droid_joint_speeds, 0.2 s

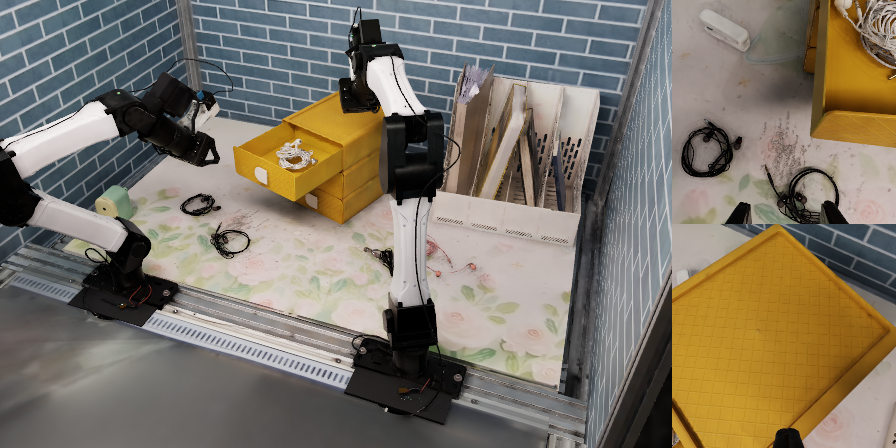R joints 32 105 113 -53 1 0, 422 -50 291, 60 36 -72, 52 -86 0, 0. L joints -29 45 52 -54 -11 -13, 220 220 219, 68 -16 -72, -21 -98 2, 35. Camera -777 -466 919, 75 29 -60, 36 -93 0

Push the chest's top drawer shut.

[0.00, 0.00, 0.00, 0.00, 0.00, 0.00, 1.00, -0.70, -0.03, -0.16, 0.10, -0.47, -0.44, 0.86]
